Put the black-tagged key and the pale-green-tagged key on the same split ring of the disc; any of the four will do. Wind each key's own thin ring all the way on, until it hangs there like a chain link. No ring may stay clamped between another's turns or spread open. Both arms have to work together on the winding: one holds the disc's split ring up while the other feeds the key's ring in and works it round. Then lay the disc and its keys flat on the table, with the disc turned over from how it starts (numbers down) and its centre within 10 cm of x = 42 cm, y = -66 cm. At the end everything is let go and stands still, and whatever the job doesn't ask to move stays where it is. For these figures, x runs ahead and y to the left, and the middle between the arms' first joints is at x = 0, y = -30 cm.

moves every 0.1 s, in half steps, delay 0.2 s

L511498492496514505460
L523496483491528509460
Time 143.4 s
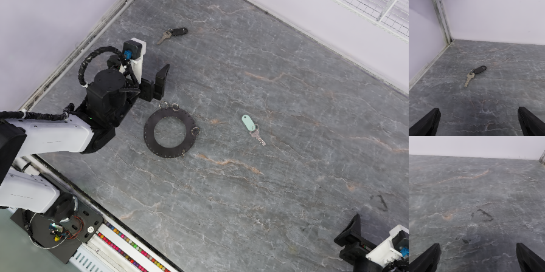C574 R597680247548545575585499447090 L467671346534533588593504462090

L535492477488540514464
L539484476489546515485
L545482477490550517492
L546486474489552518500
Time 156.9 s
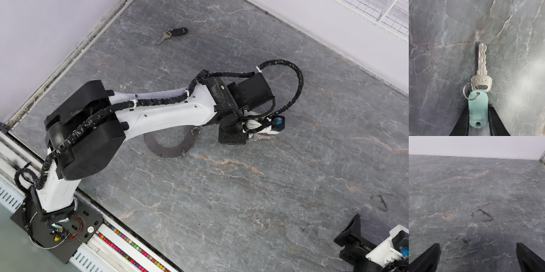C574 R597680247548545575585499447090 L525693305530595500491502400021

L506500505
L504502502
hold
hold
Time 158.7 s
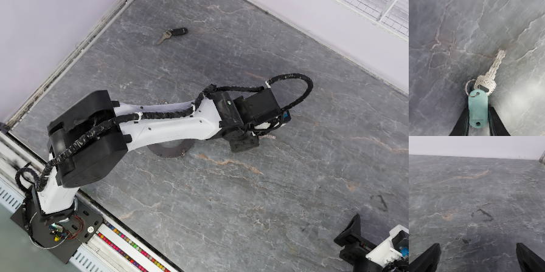C574 R597680247548545575585499447090 L529693304530595514528505404021

L489500498502458503500
L490500503502472503500
L489500505504484505500
L491500504504490505500
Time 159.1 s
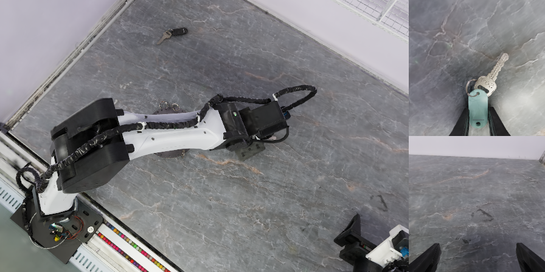C574 R597680247548545575585499447090 L529693301527595518546504411021

L491500504504494505500
L491500504504496505500
L492500503504496505500
L492500503504498505500
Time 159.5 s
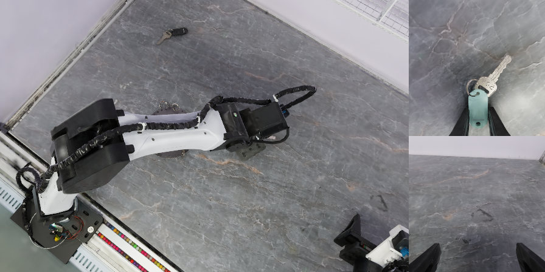C574 R597680247548545575585499447090 L529693301526595520551504414021

L494500502
hold
hold
hold
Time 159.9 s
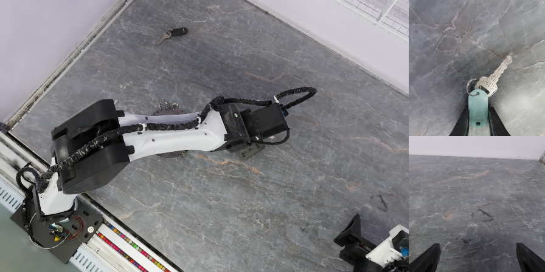C574 R597680247548545575585499447090 L528693302524595521552506415021

hold
L500500500500500500506
L500500500500500500506
hold
L502502496
L502502496
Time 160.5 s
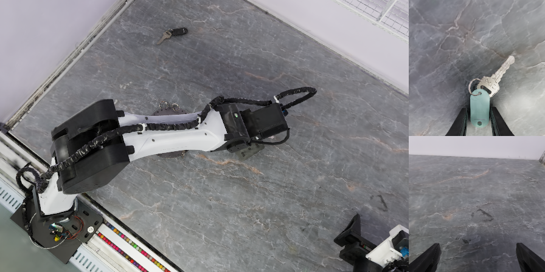C574 R597680247548545575585499447090 L528693302523595523552508415026

L502502496
L502502496
L502502496
L502502496
L502502496
hold
L500488497
L499474496
L498462497
L497452500
L500448507486500495500
L505444514473498487500
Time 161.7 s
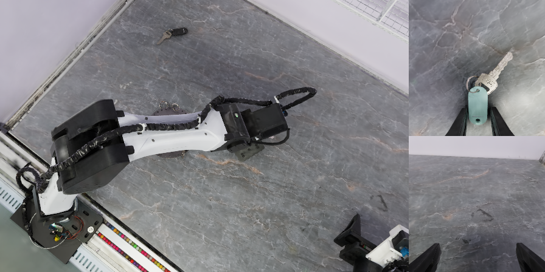C574 R597680247548545575585499447090 L527693301522595521552507415026

L507446520463498483493
L501456529458496484493
L501466524454500484491
L503474515452504485495
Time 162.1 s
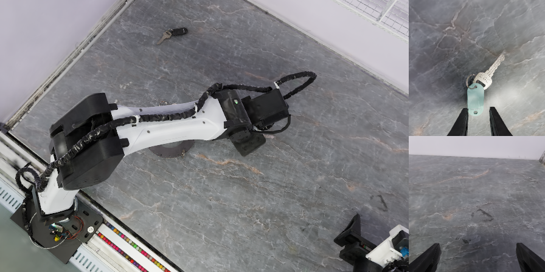C574 R597680247548545575585499447090 L528688302525596508553493416022

L503482508451506487492
L499482506451506487495
L500478507449504485500
L500474507449504485500
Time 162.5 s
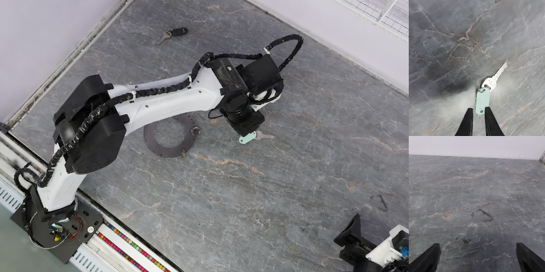C574 R597680247548545575585499447090 L529686307532594487555471422011

L500474507448504483500
L498472504448504483500
L498474501447504482500
L497476500445504483500
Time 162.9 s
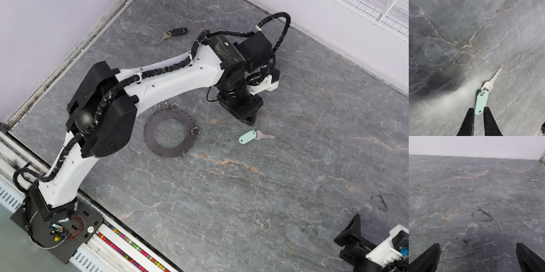C574 R597680247548545575585499447090 L530685310538586466553450432010

L501484494461504487500
L502490489473504490500
L500488483485506493500
L503488490492504493500
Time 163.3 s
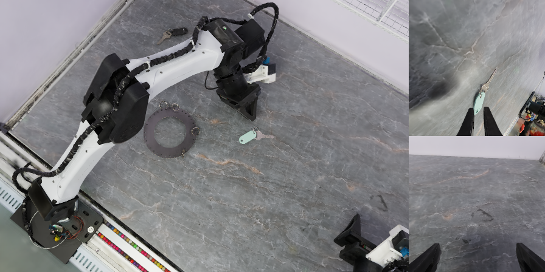C574 R597680247548545575585499447090 L530686313543575450551434445010

L505494494495504494500
L508500494495502494500
L510504493495502494500
L511502495498502494500
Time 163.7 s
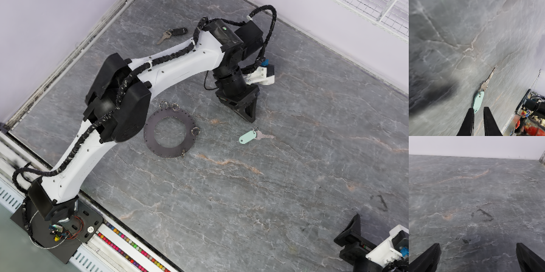C574 R597680247548545575585499447090 L530686312543573447550432447010

L507498492496502495500
L504496492496502495500
L501496492495502496500
L501496494495502496500
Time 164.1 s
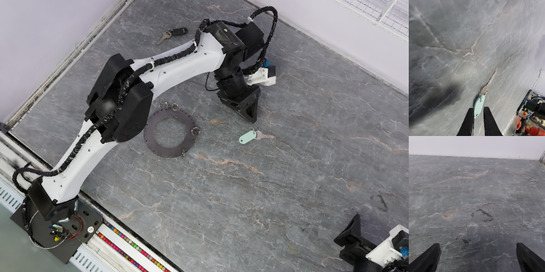C574 R597680247548545575585499447090 L531687312544573447549431447010

L500496493495502496500
L500498493
L499498496
hold
